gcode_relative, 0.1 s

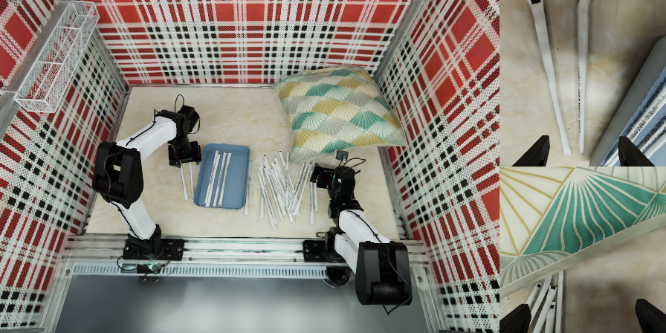R 285 -310 74, 88 -4 -48, -10 -99 -9, 87. L 299 209 73, -2 2 -100, 19 -98 -2, 59. Camera -186 -32 944, 48 1 -88, 1 -100 -1

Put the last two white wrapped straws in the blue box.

T2 G91 G1 X0.4 Y2.5 Z-0.2 A0.0 B0.0 C0.2 S58.9
